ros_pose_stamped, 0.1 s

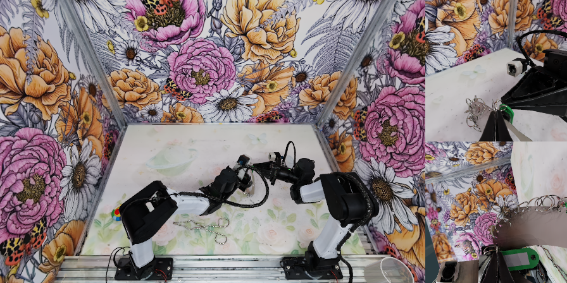R 343 -125 161, 35 94 -1, -22 7 -97, 1. L 331 -85 169, 75 -63 -20, -65 -76 -2, 2. Camera -138 58 886, 65 0 -76, 0 -100 0
right_pose: {position: {x: 0.3430, y: -0.1253, z: 0.1610}, orientation: {x: -0.681, y: 0.205, z: -0.044, w: 0.702}}
right_gripper: {position: 0.0014}
left_pose: {position: {x: 0.3306, y: -0.0852, z: 0.1685}, orientation: {x: 0.727, y: -0.273, z: 0.595, w: 0.210}}
left_gripper: {position: 0.0024}

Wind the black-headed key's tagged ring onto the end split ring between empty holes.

right_pose: {position: {x: 0.3558, y: -0.1336, z: 0.1618}, orientation: {x: -0.681, y: 0.193, z: -0.050, w: 0.704}}
right_gripper: {position: 0.0000}
left_pose: {position: {x: 0.3428, y: -0.0926, z: 0.1637}, orientation: {x: 0.755, y: -0.274, z: 0.561, w: 0.201}}
left_gripper: {position: 0.0000}
